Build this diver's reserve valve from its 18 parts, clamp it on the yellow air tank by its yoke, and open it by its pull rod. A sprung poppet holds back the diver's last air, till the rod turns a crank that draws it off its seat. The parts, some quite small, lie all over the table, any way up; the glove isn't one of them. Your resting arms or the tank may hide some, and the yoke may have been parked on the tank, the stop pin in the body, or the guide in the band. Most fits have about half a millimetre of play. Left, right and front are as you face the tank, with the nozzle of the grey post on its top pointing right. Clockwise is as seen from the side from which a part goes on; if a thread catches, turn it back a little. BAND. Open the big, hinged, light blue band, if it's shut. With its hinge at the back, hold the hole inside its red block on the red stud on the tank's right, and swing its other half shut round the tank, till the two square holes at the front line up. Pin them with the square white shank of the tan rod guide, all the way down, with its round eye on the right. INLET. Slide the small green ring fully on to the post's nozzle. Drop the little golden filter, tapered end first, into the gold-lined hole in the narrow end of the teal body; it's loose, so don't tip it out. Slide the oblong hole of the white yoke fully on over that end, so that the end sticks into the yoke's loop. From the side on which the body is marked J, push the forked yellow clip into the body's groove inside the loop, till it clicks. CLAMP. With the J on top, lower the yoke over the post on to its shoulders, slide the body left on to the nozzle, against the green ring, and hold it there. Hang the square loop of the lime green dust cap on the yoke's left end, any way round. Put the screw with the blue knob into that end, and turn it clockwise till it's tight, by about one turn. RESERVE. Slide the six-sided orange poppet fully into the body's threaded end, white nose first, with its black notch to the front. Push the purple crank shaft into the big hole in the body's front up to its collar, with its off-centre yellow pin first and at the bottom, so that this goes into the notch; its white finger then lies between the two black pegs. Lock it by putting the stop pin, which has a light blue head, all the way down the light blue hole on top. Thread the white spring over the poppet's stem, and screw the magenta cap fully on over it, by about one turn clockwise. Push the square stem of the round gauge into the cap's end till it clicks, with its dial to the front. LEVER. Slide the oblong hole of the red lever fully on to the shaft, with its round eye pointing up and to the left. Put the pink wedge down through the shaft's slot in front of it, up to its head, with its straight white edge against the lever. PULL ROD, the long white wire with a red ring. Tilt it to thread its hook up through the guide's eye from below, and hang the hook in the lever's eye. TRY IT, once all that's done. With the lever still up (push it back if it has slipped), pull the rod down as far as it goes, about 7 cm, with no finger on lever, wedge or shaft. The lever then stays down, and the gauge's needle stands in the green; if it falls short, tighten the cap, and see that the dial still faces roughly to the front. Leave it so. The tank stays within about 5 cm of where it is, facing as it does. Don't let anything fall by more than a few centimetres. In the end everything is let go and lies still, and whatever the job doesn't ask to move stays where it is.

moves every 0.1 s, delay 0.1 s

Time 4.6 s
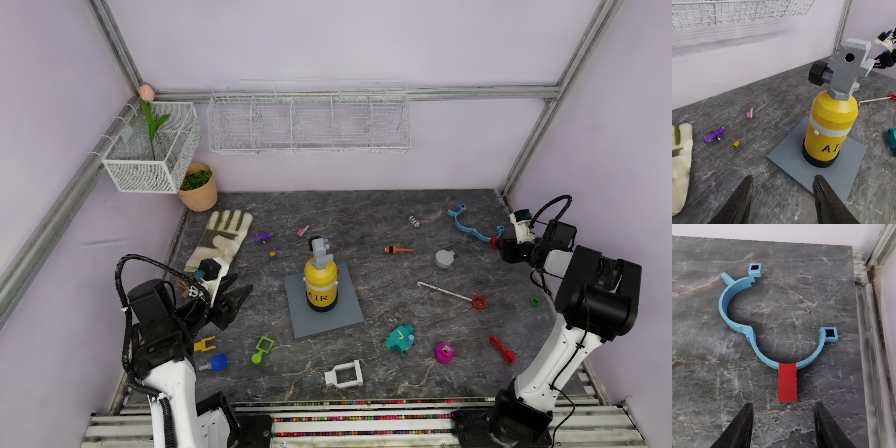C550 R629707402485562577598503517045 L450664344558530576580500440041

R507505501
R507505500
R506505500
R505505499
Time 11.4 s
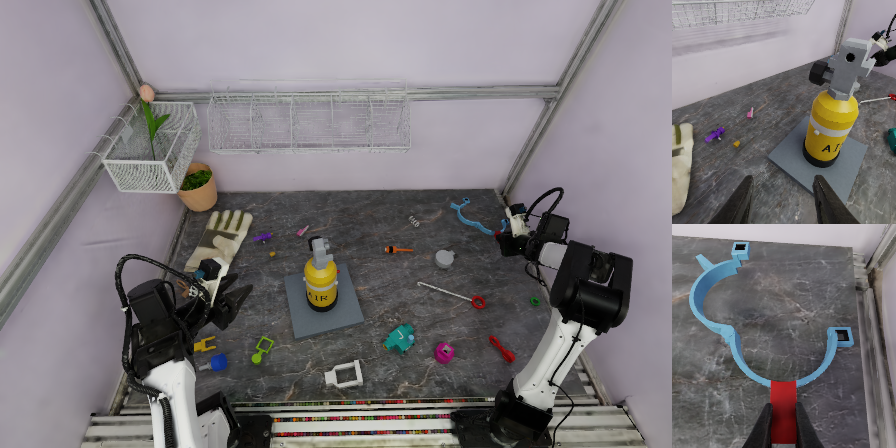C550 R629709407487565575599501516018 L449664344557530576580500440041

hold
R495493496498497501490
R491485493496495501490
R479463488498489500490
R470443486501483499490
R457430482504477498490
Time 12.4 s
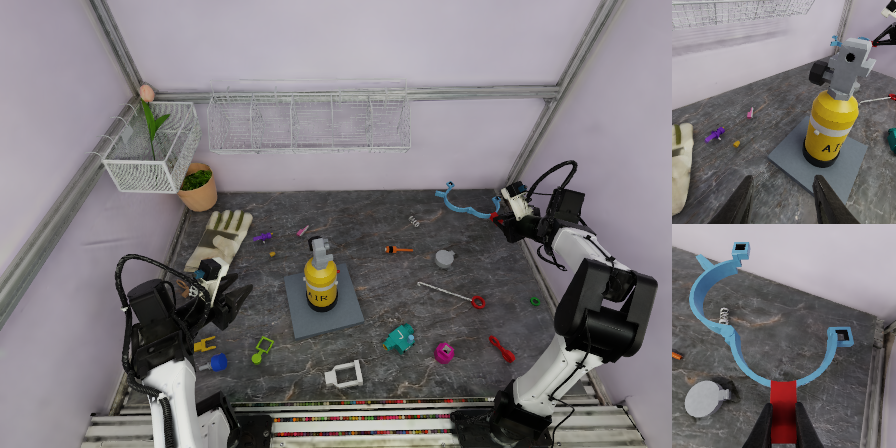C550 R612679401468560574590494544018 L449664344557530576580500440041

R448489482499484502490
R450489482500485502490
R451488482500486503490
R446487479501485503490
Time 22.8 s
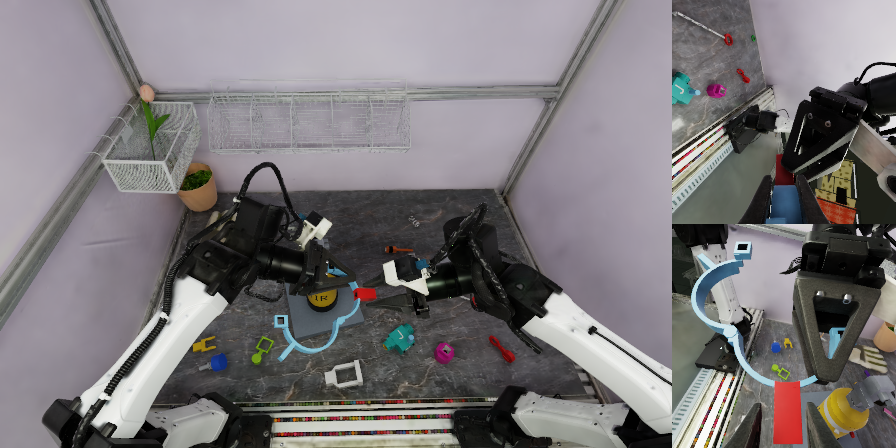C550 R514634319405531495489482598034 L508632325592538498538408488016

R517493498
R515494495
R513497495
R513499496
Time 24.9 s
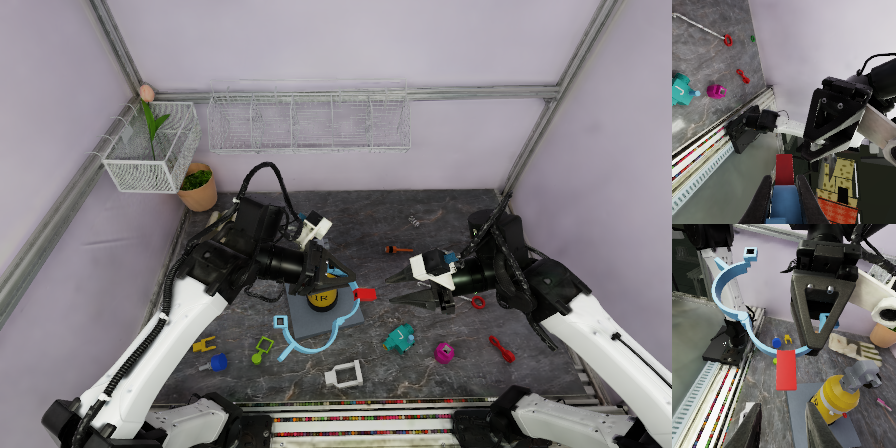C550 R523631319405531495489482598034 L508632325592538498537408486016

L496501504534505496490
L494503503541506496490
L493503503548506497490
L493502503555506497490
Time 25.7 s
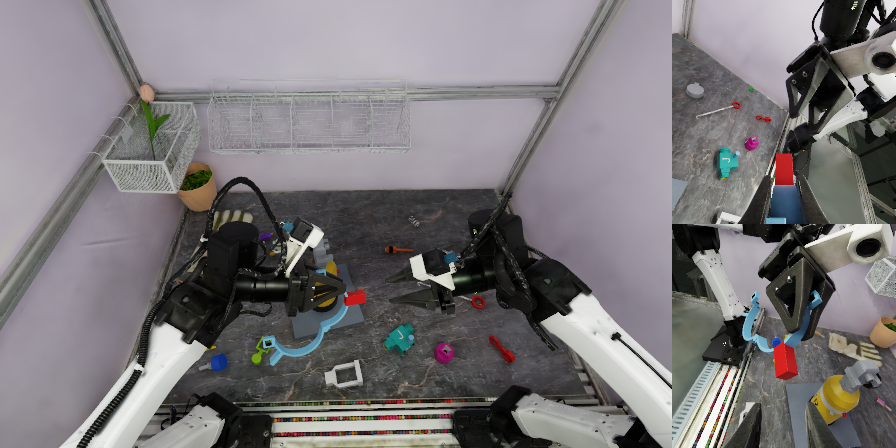C550 R523631319405531495489482598034 L503631322596525513524451416016

L491502502562502502490
L491503501562501502490
L490504502559499503490
L491505502555498503490
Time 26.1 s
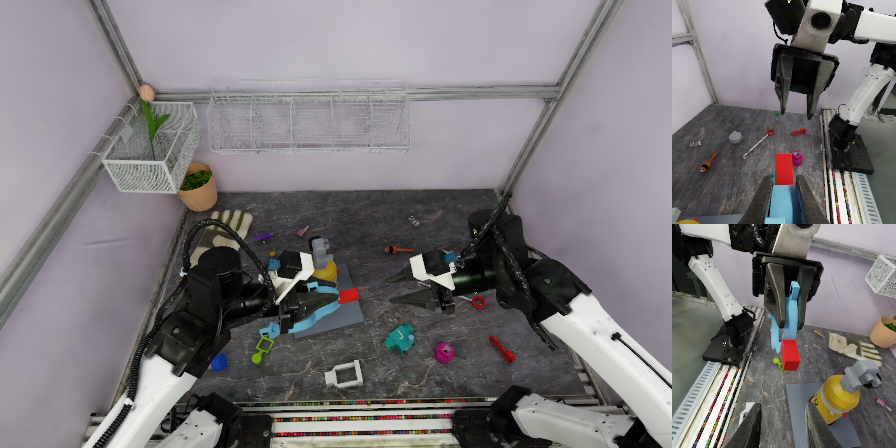C550 R523631319405531495489482598034 L500631319597515521520508402016

R496503499491500496500 L492504502551497504490
R493505497482499491500 L492505502548497504490
R485504503472500485512 L492505502544496504490
R480504507465502480512 L493508503540495504490
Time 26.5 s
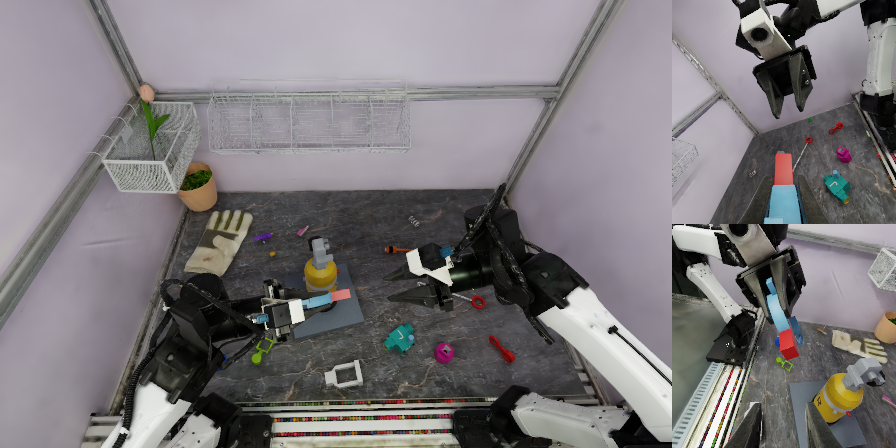C550 R522630320406534492488490599037 L497630316596504526520556419016

R473504509466502481506 L494508502537495504490
R470507508470502482500 L493507502535494503490
R474511500478501486500 L494507502531494503490
R478512495485501490500 L494508502527494503490
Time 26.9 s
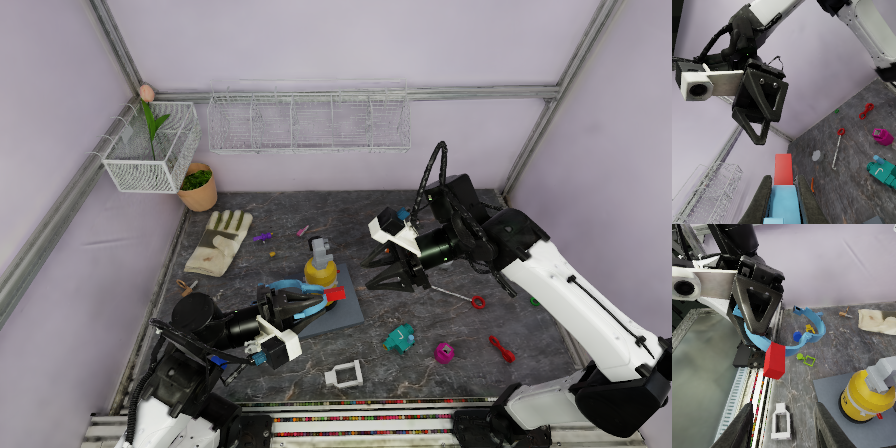C550 R511628325412543481488519597045 L495632314596496528519582446016

R489511493491501493500 L495508502523495503490
R495506496495502496500 L496509503519496503490
R498505500497502497500 L498509505512496503490
R498505500498502497500 L499508505506497502490
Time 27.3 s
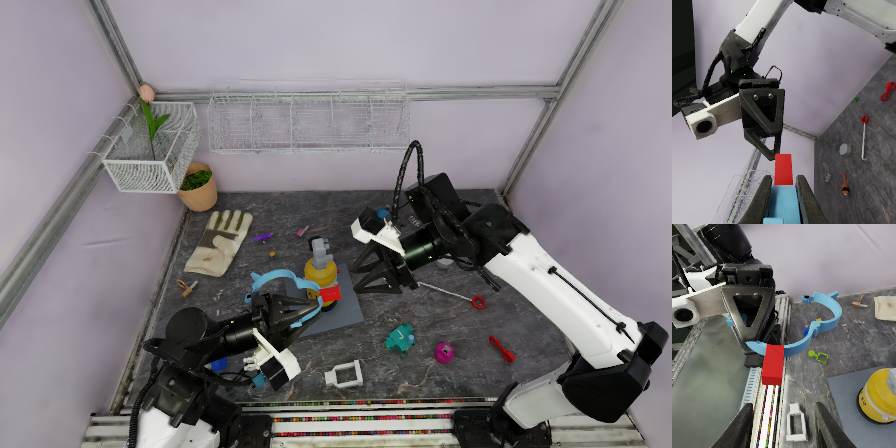C550 R508630323414545477489528595045 L494632313595491529519593469016

R498504500498501497500 L500508505
R498504500499501497500 L500508505
R498504500 L500509506
R499503500 L500510506497498501490
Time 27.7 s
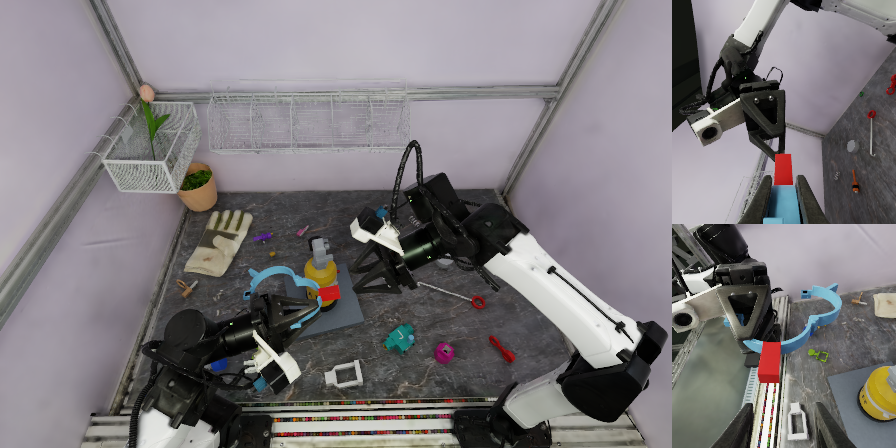C550 R507630324414546477490529595045 L493631313595490529518595474016

R499502500 L500508505497498500490
L500505504
L500503503
hold
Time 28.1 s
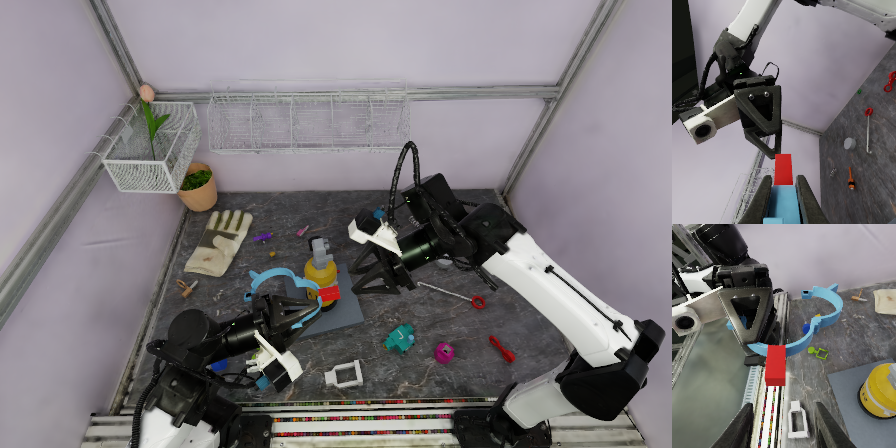C550 R507631324415547477491530595045 L493634314595491531518595473016

hold
hold
hold
hold
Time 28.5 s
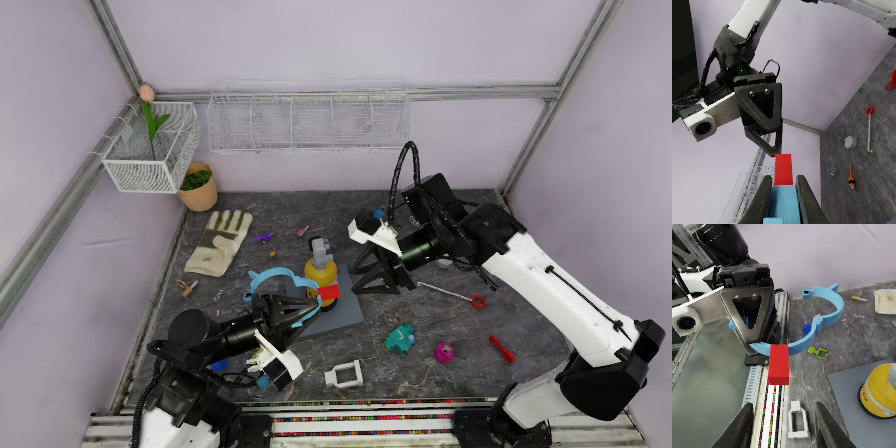C550 R507631324415547477491530595045 L493634314594491532519594473016

R493501497
R487502494
R482504494
R482506498
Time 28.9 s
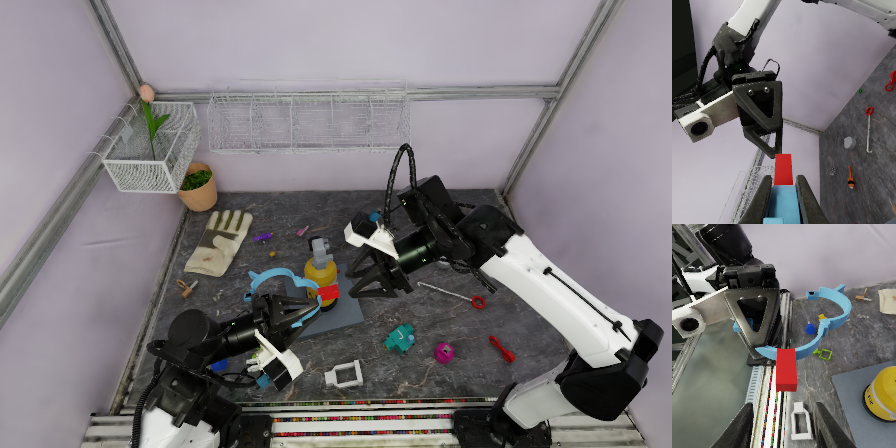C550 R505631321415548476490530595045 L493634314594491532519594472016

R486508502
R488510504
R489510504
R490510503
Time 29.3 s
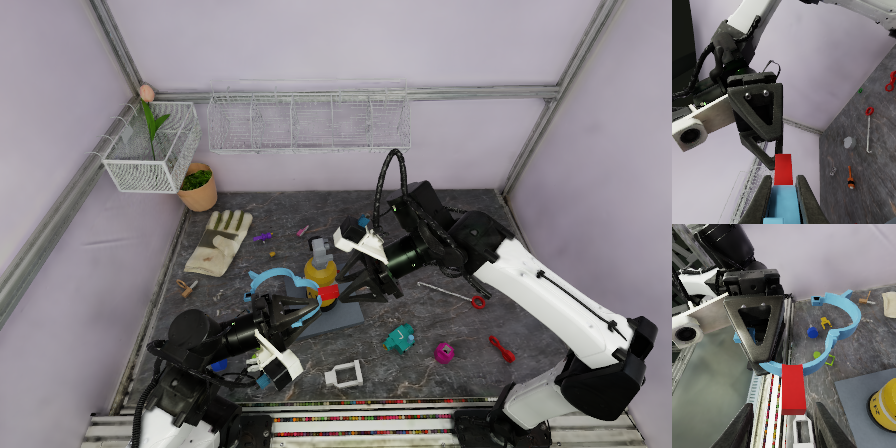C550 R501632320415547476490530595045 L493634314594491532519594472016

R490510502
R490509502
R490509502
R492508503
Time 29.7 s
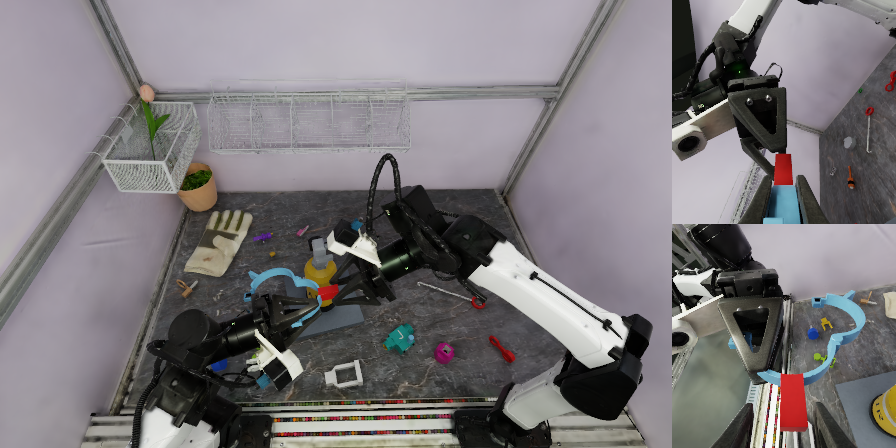C550 R498633319415548476490530595045 L493634314594491532519594472016

R495507504
R497506504
R498505504
R498505503
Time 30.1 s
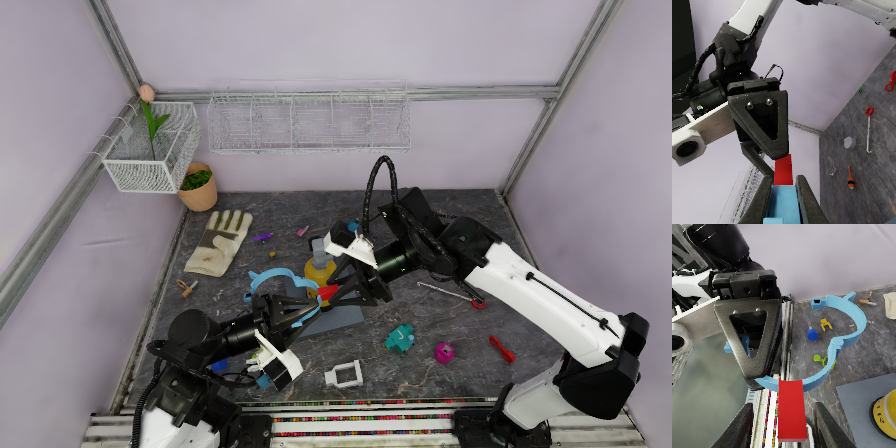C550 R497634319415547476490530595045 L493634314594491532519594472016

R498505503
R499505502
R499503502
hold
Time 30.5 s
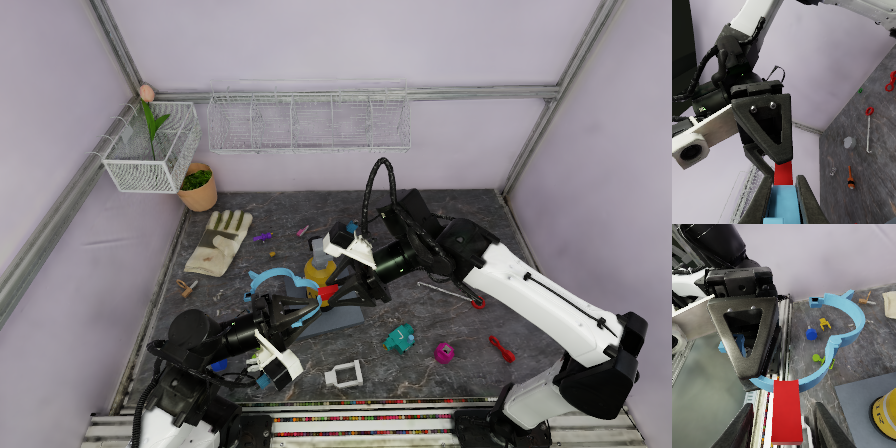C550 R497635320415548477491530595045 L493634314594491532519594472016

hold
hold
hold
hold
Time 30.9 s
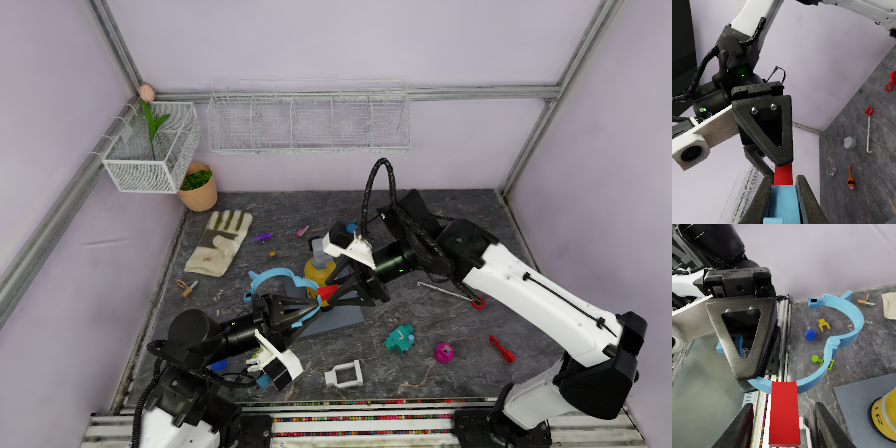C550 R497635320415547477491529595045 L493634314594491532519594472016

R501500500500499500460
R501500500500499500460
R501500500500500500476
R500499499500499501484
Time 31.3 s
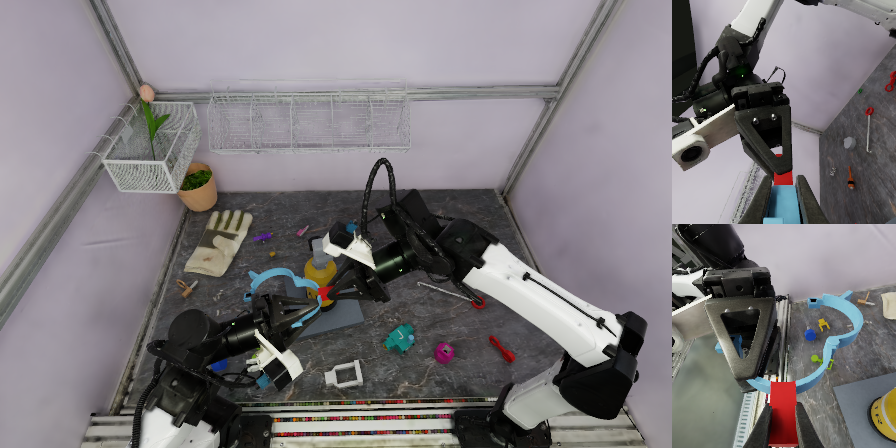C550 R497635320415547477491529595018 L493634314594491532519594472016

R500499499500499501483
R501499499500499500483
R500500499
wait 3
L500500500500500500516
L500500500500500500516
L500500500500501500514
R501497499
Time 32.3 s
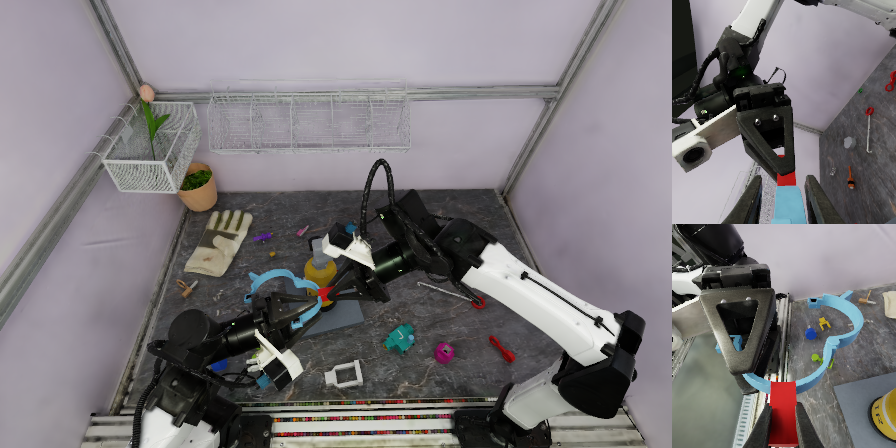C550 R497636320416548476490530595018 L493634314594491532519594472030

R500495500
R500495500
R500495500 L493502496499501501500
R500496500 L488503492498502501500
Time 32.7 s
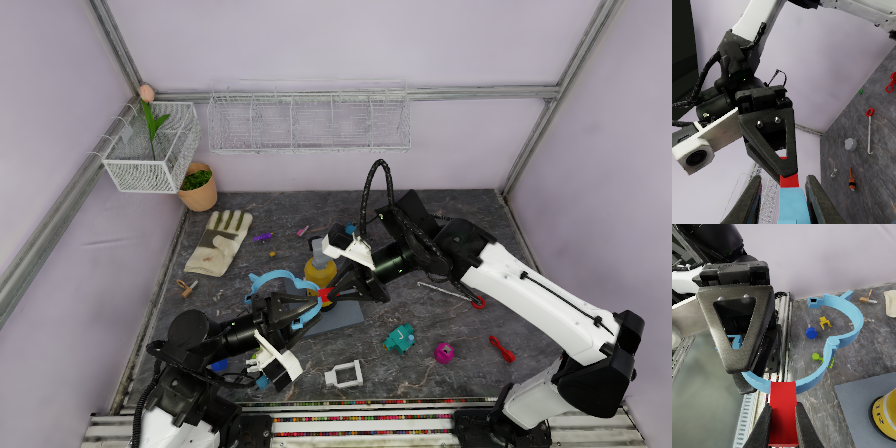C550 R497636320416548476490530595018 L493633314595490531519594473030

R500497500 L485504489497504500500
R500497500 L492505487497506500500
R500498500 L494505489497505500500
R501498500 L494503490498503500500
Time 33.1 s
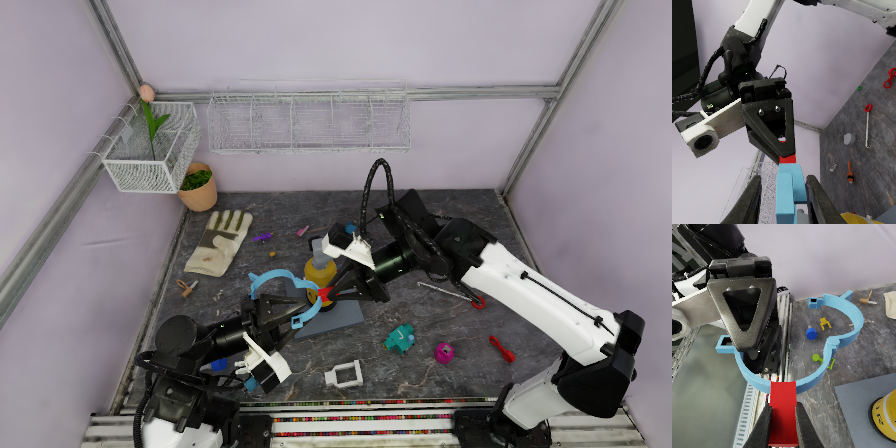C550 R497636320415548476490529595018 L489634313595491531518594472030

R501498500 L492501492
R501498500 L491501494500500500500
L492502495
L492501494
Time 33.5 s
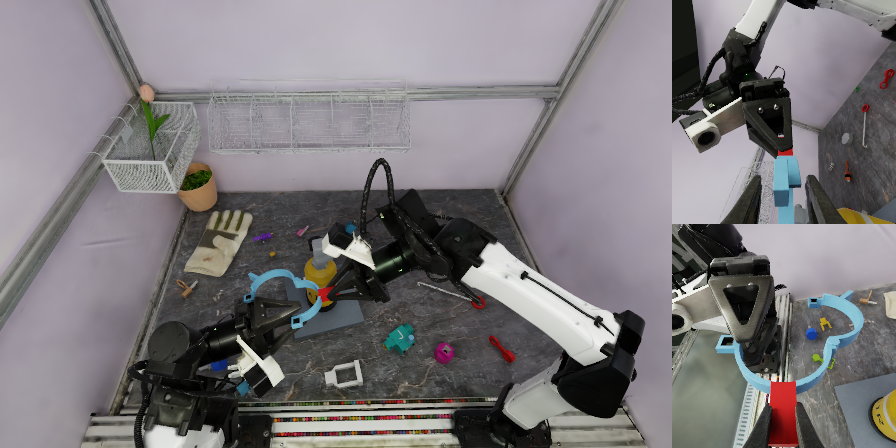C550 R497636320415548476490530595018 L486635312594491532518594473030

L494501494499501500500
L497500494
L500500494
L501501496
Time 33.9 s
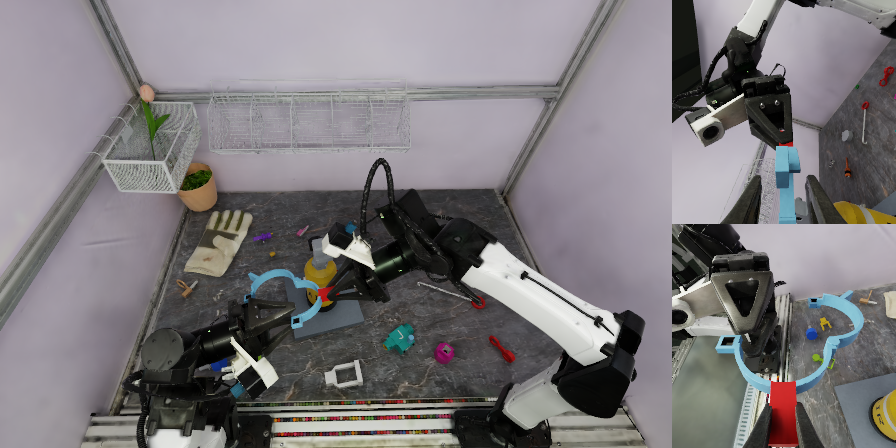C550 R497636320415548476490530595018 L484635312594491532518595473030

L500501497
L500501498
L500501498
hold
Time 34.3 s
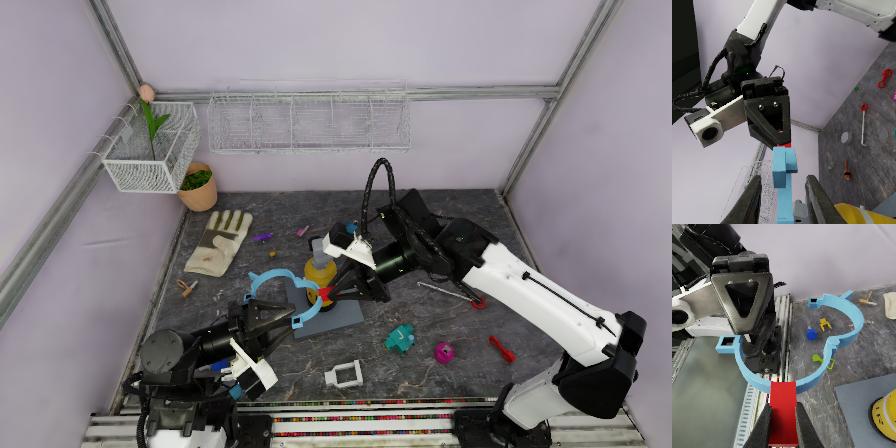C550 R497635320415548476490529595018 L484634311595491531518595473030

hold
L500502500
L500502501
hold
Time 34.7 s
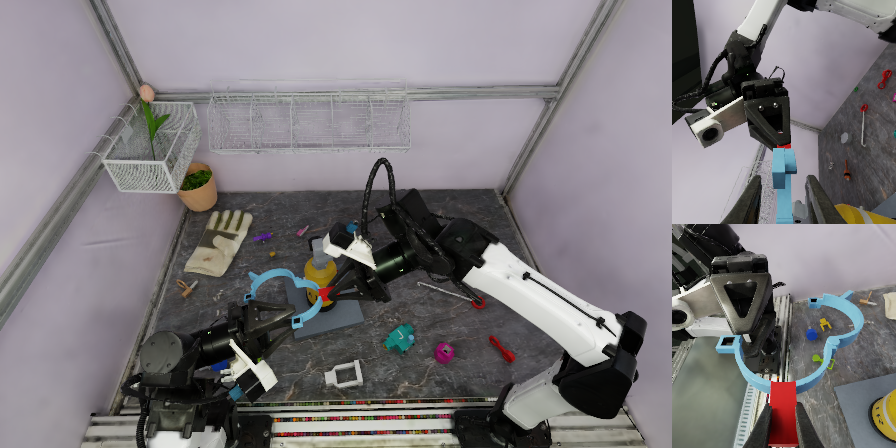C550 R497635320415548476490529595018 L484634311595491531518594473030

hold
hold
hold
hold
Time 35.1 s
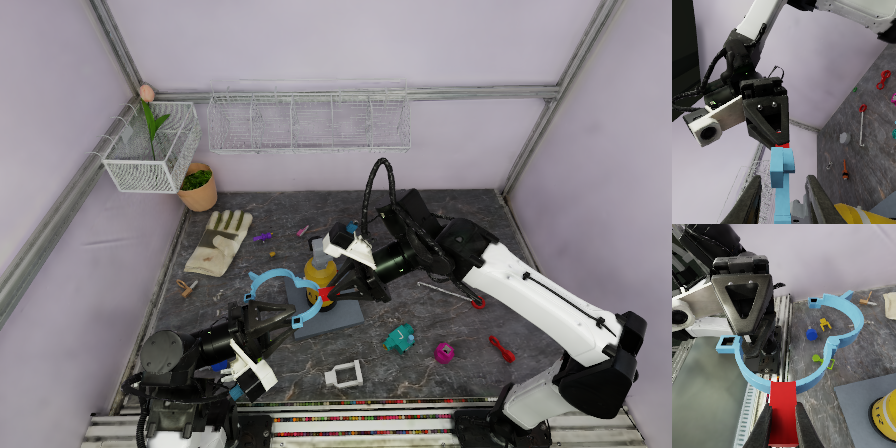C550 R497635320415548476490529595018 L484635311595491531518594472030

R508493506496502500490 L498498509494496499500
R517486511492503500490 L495496518487492499500
R527479524489507501490 L493492525481489498470
R533479532486510500490 L492489528479488498470
R534488535485511498490 L492487527477490496488
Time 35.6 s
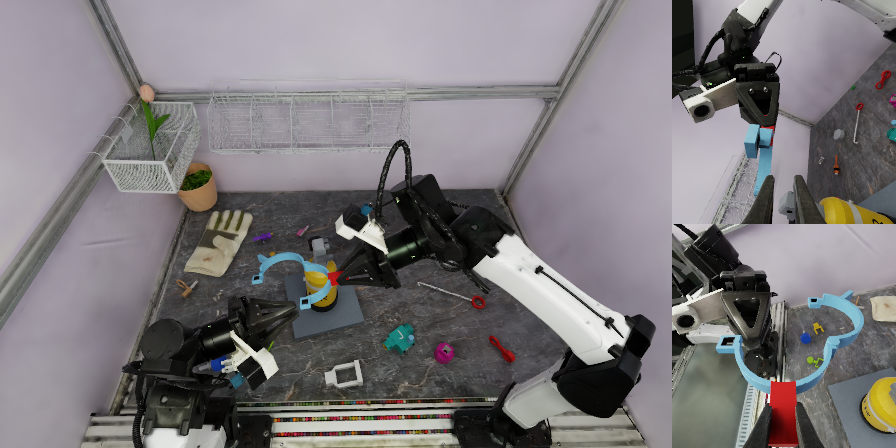C550 R503628326412544481496532595018 L483634315593494537521590461006

R531496535485510497490 L494485525474493494500
R529505534484510495490 L495481523471495491500
R529509535484510495490 L497478522469496489500
R531515538485511494490 L496477529461495486500
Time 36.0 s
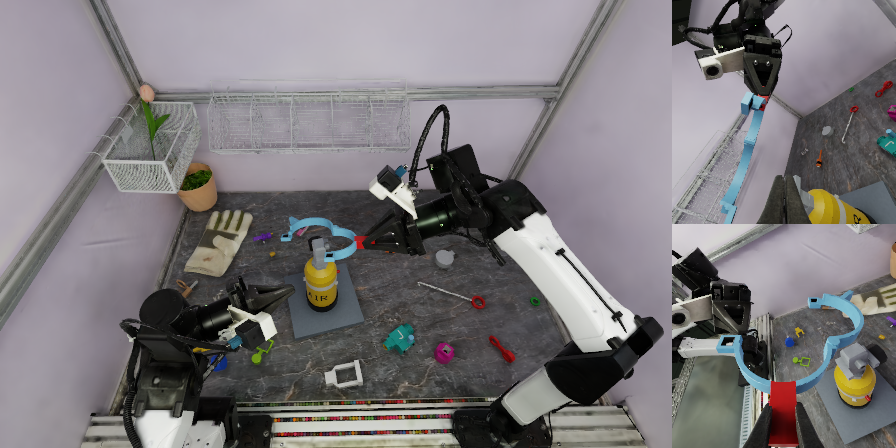C550 R514622340410542492510539591018 L482630322590500543528575440000

R532519542487512493490 L495476537453493484500
R525535544490510491490 L493489552447487486500
R519549544492508489490 L492504562443482490500
R512561540494504488490 L489521566442478494500
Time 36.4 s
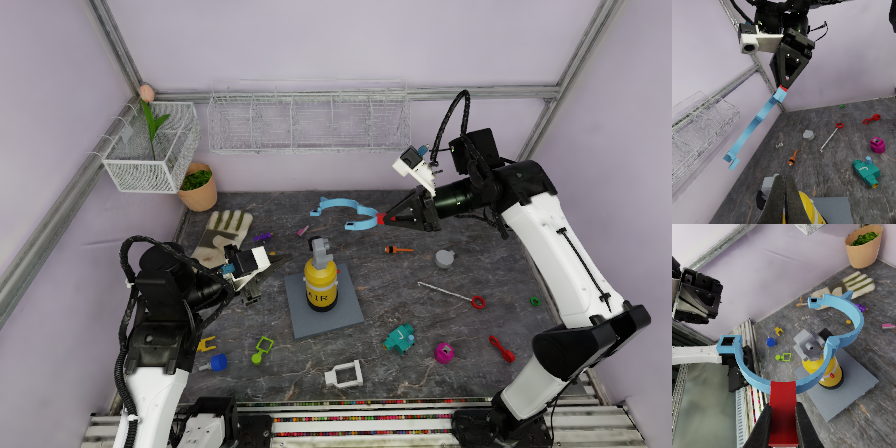C550 R525625355411546503526545586018 L480624336587510548542536417000

R509566537497502487490 L486532566443476497500
R508572534499500487490 L482542560447474502500
R508576534503498487490 L480549556450473507500
R505584530507494488490 L480556550460477518500
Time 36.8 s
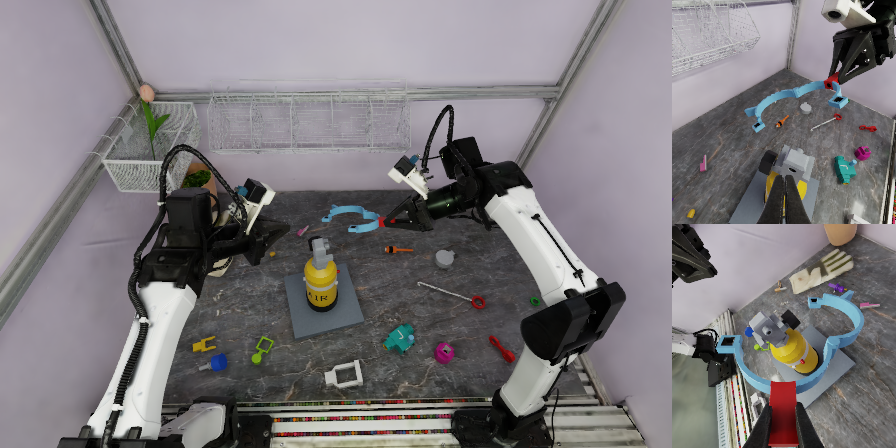C550 R527641365416555504533544584018 L476635359575540553563485424000

R500592526510490488490 L481563548466481528500
R489583512513483494490 L481571540470487536500
R479569501517478500490 L480574534472491541500
R476552492518477504490 L482566527478496538500
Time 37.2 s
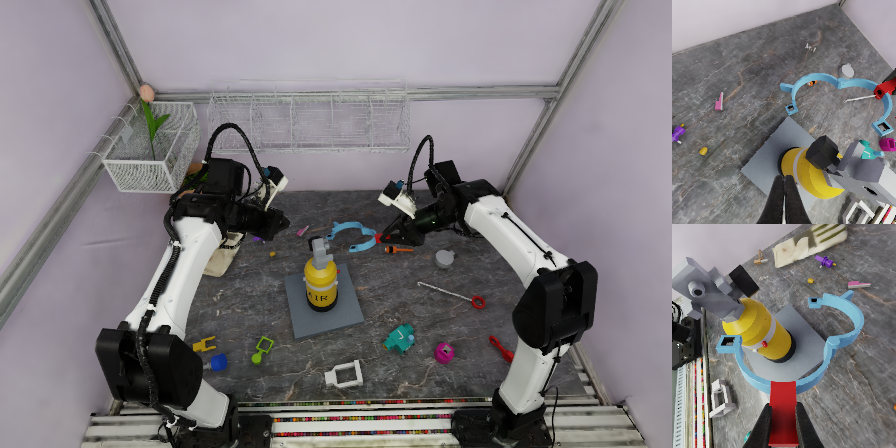C550 R528664371421562501528535590018 L472655375551575543580477445000

R475542486517477506490 L485557524482499534500
R477534484515479508490 L488541517488501525500
R479531483512481508490 L491529513492502519500
R479525483510482510490 L493515506496502512500
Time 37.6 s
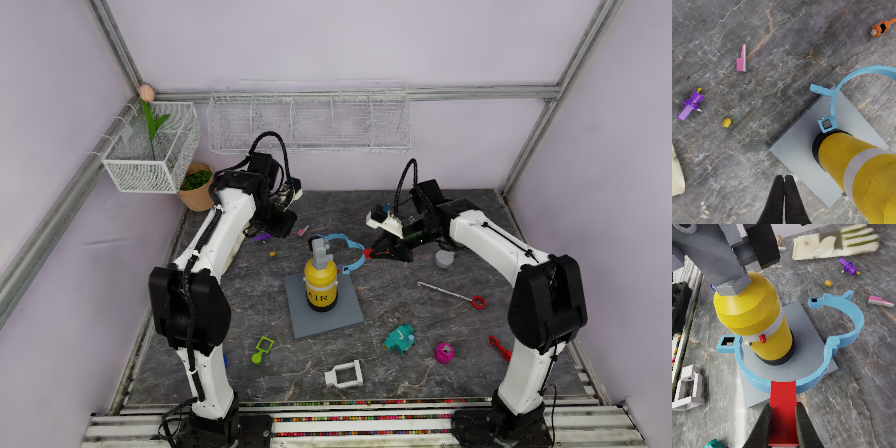C550 R522675367419559496508518598018 L469673383524594526587492451000

R478519482508482511490 L496505504499502507500
R476513487507483514490 L499500503501503504500
R475510491506483515490 L501499503501503502500
R479516493503485515490 L502499504501503501500
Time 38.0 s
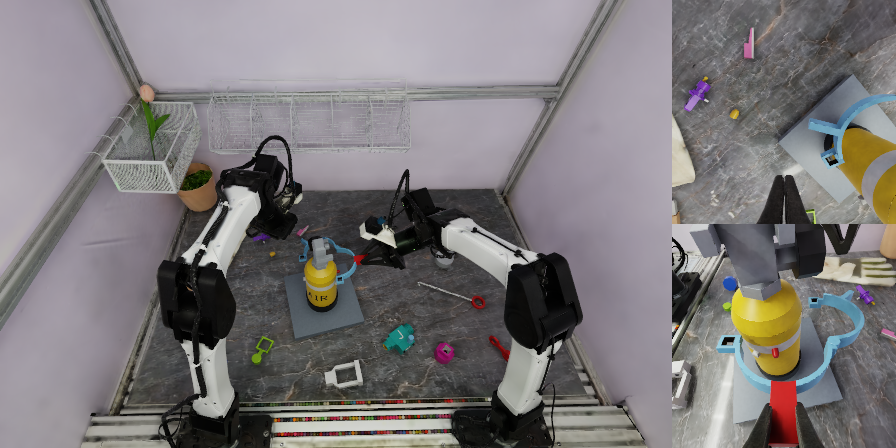C550 R515677365414551491492505600018 L467676383517596523587496451000

R484522494500487513490 L503499504501503501500
R488525496499489512490 L503500504
R492527497499491511490 L502502502
R495524497499494507490 L501503501
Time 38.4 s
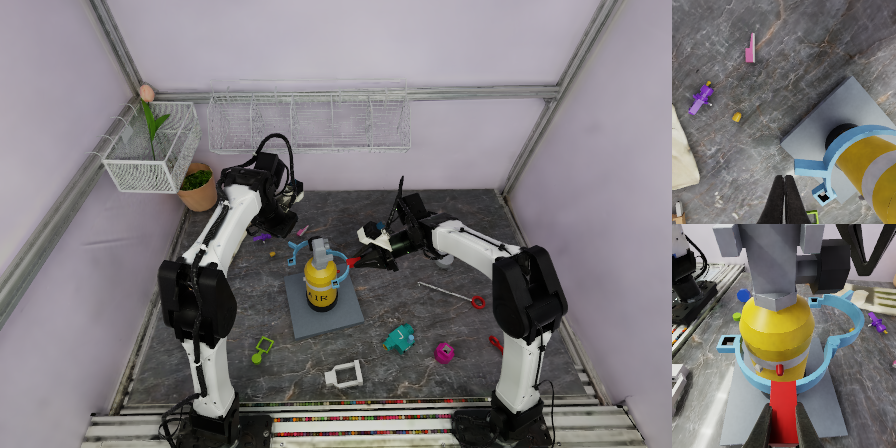C550 R511680364410539481480501598018 L467675384517596524586498449000

R498520497498496504490
R499516497498498501490
R500516497497498500490
R500516497496499500490
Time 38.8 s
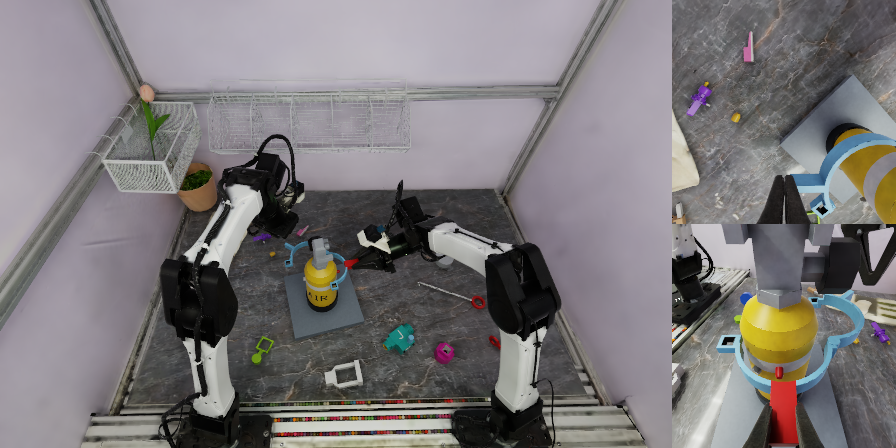C550 R510681364409535479477497597018 L468676384516596523586498449000

R500516497496499500490
R500515497496499499490
R501512497496500498490
R501506497497500499490
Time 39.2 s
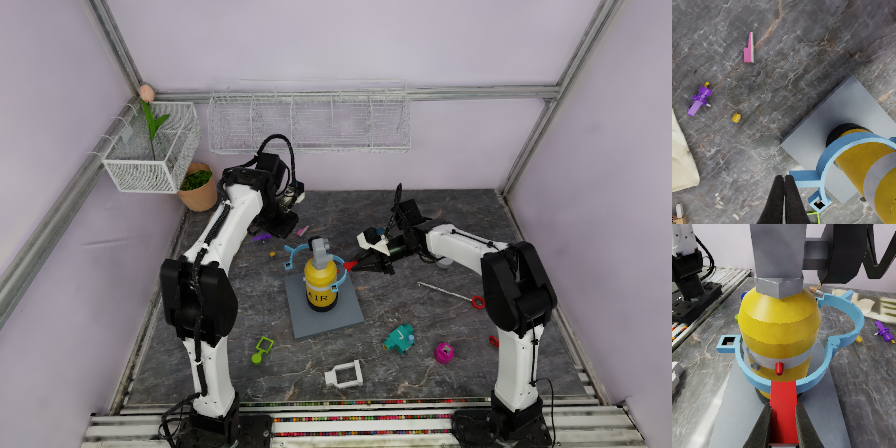C550 R510684364409534478476499597018 L468676384516596523586498449000

R501502497
R501500498
hold
hold
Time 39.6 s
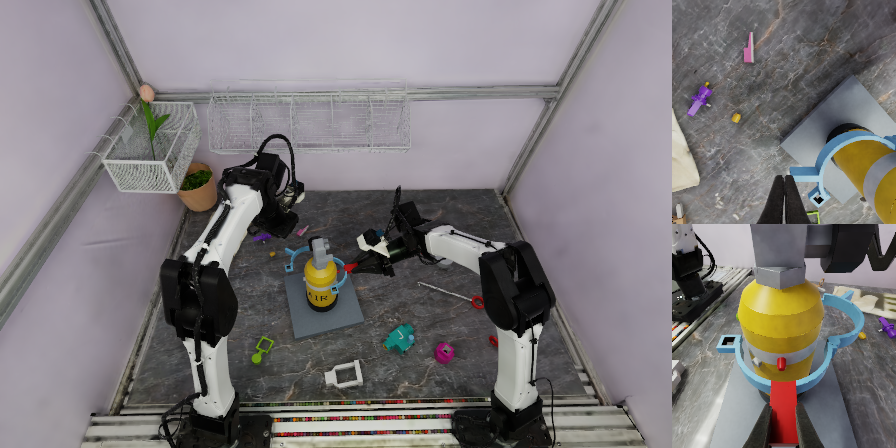C550 R510685364409535477476500597018 L468676384516596523586498449000

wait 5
R498499499
R495499498500499501490
R493498498
R491498497501498501490
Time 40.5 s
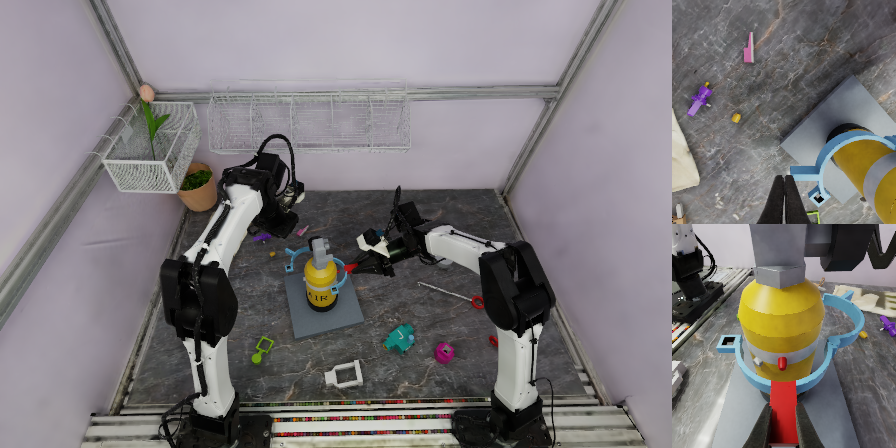C550 R510685364409535477476501597018 L468676384516596523586498449000

R491498497
R493498499
R495498501
R496498502
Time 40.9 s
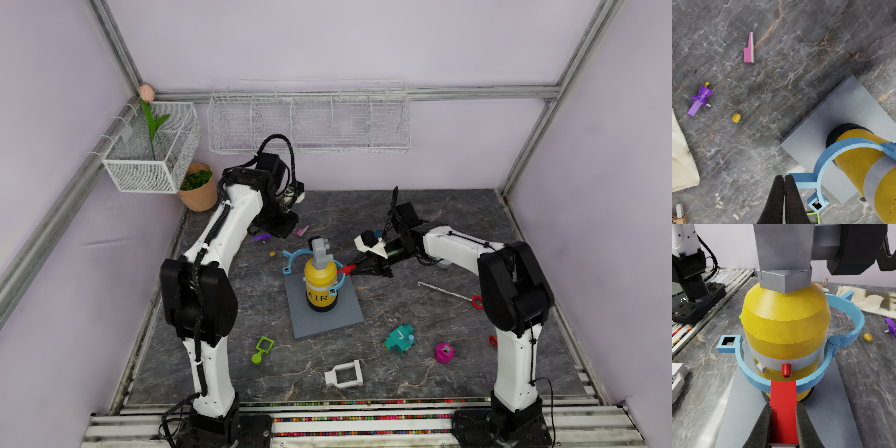C550 R509685362409535476475502597018 L468676384516596523586498449000

R496498502
R496498502
R496498502
R497498502
R498498502
R499499502
hold
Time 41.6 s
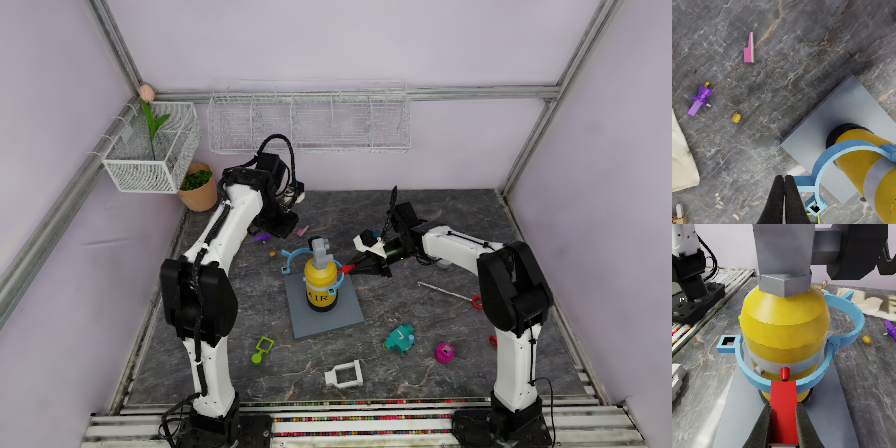C550 R508685363409534476475500597018 L468676384516596523586498449000

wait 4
R498499499
R496500498
R494500498
R493500498
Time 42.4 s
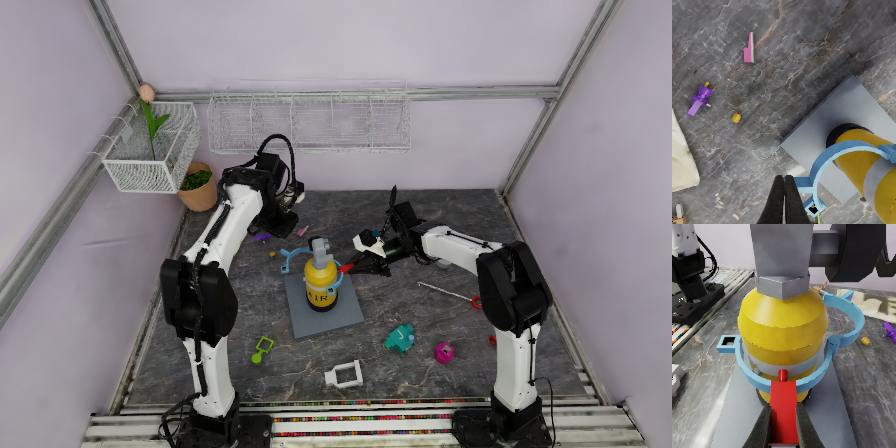C550 R507685363409534476474500597018 L468676384516596523586498449000

R493501497
R492501498
R491500498
R493500498
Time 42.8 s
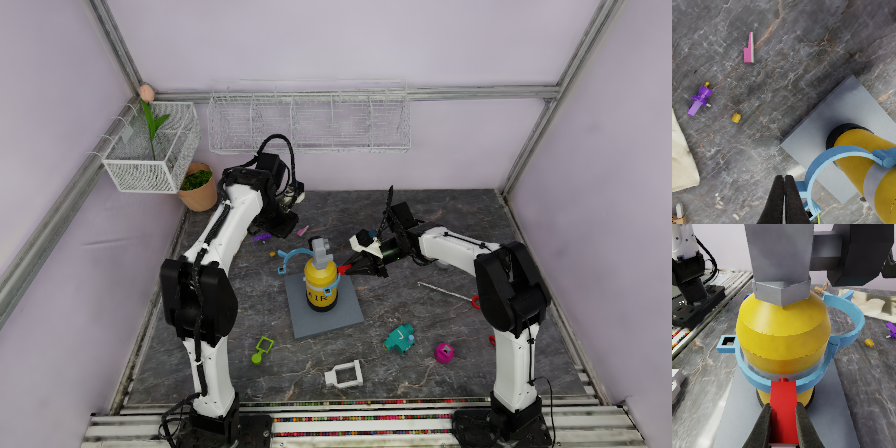C550 R505685362409534475474502597018 L468676384516596523586498449000

R497500499
hold
hold
hold
hold
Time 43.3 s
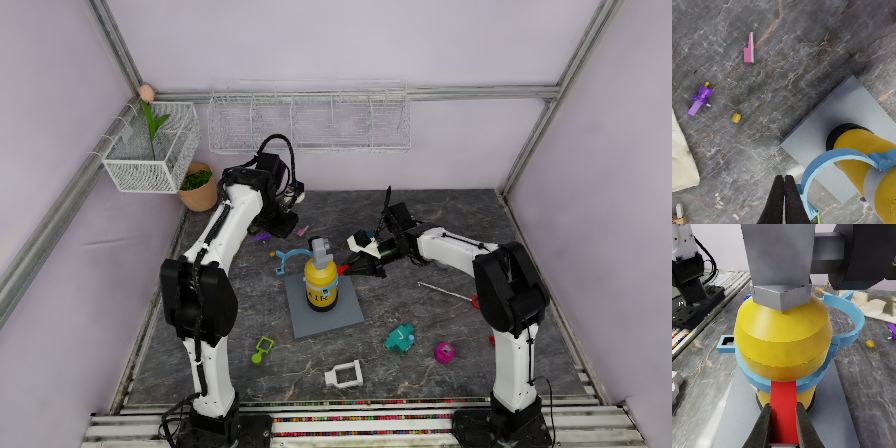C550 R505685362409534475474502597018 L468676384516596523586498449000

hold
hold
L496508491491500500500
L493515483481499500500
L493525482474499500500
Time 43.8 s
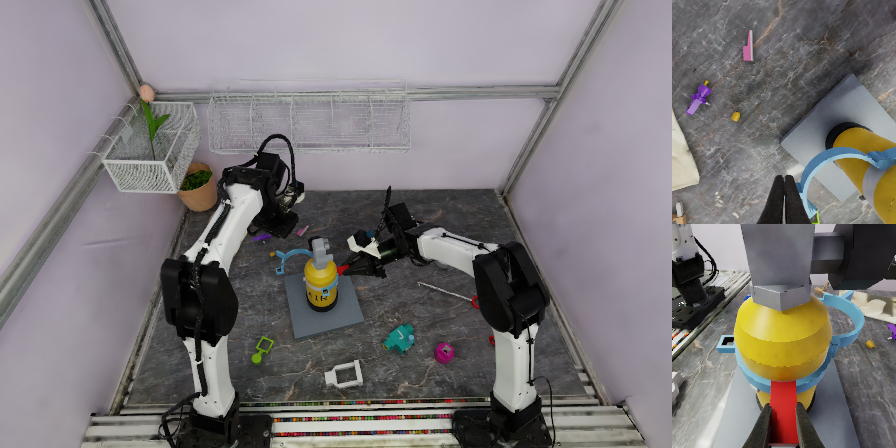C550 R505685362409534475474502597018 L468676384516596521586496449000

L493533482469499500500
L493530483474500500500
L494523483480501500500
L494510482490500498500
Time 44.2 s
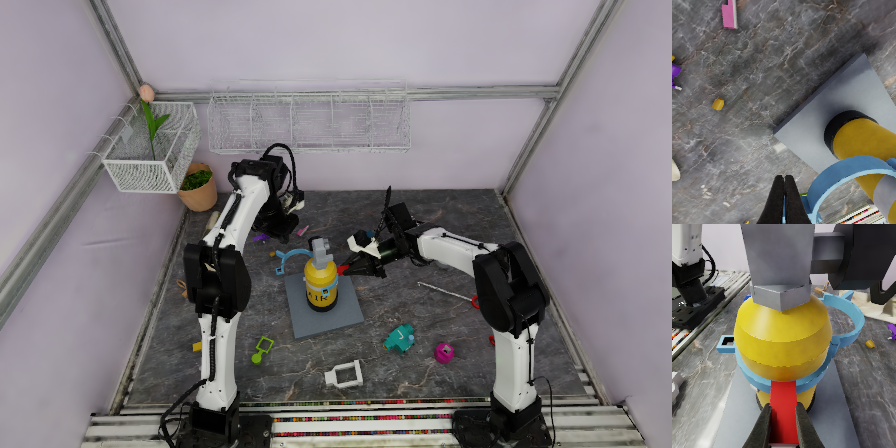C550 R505685362409534475474502597018 L466685383515599499587486452000

L494502486497498497500
L494500483499495494500
L496492482501493491500
L499485476503489488500
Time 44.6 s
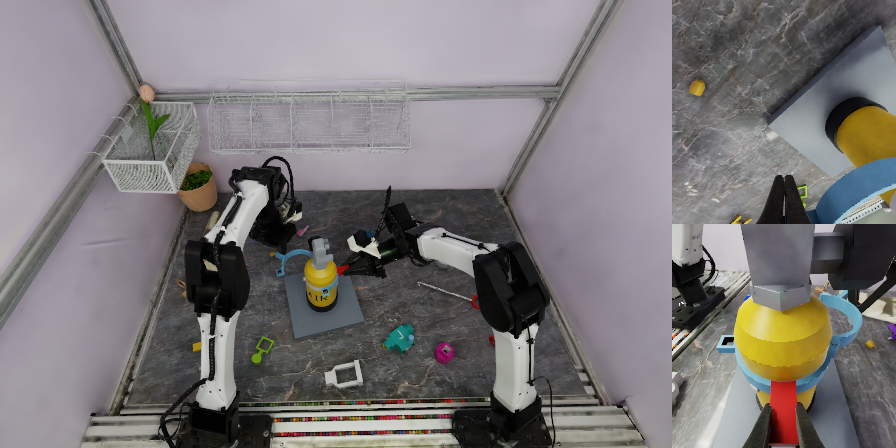C550 R505685362409534475474502597018 L464691378517598490587481455000

L501484471502485485500
L505486465500483484500
L509488464500482483500
L518490464499483483500
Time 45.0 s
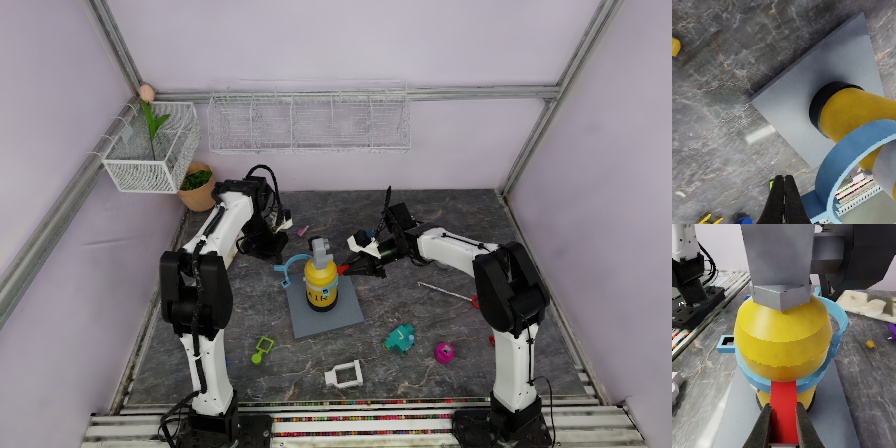C550 R505685362409534475474502597018 L463688368529595492590470468000

L525490464498483482500
L529490468498483483500
L531491470498483483500
L532492475498485484500
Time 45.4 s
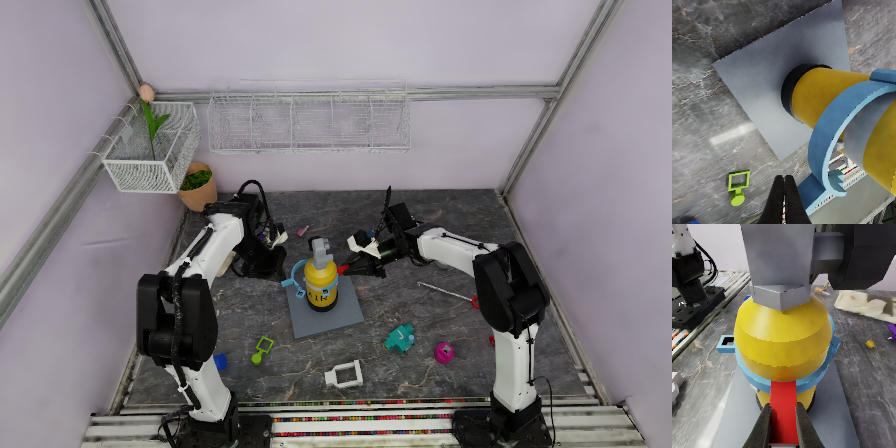C550 R505685362409534475474502597018 L468688355542590495589457484000

L532492479498487485500
L527493484499489488500
L523494486498491491500
L519494488499493493500
